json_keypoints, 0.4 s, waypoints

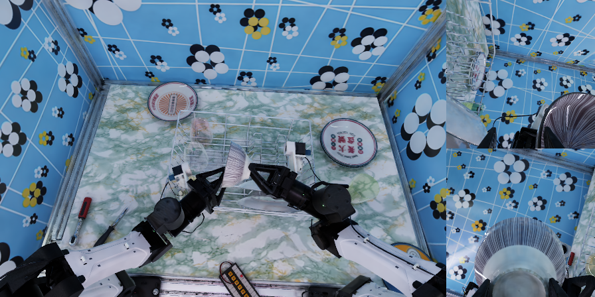R 270 -26 277, 42 90 15, 28 3 -96, 48. L 276 44 212, 75 -67 -2, 14 13 98, 41. Camera 10 39 865, 47 1 -88, 5 -100 1
{"right": {"points": [219.7, -133.5, 259.1, 259.9, -26.9, 309.7, 279.2, -24.9, 244.8]}, "left": {"points": [186.7, 123.8, 214.0, 280.7, 48.1, 241.9, 271.8, 39.8, 181.7]}}

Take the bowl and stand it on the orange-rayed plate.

{"right": {"points": [219.4, -132.0, 257.2, 265.3, -24.5, 287.3, 272.3, -23.7, 263.4]}, "left": {"points": [189.5, 117.7, 223.4, 280.4, 38.8, 252.7, 272.0, 30.8, 192.0]}}
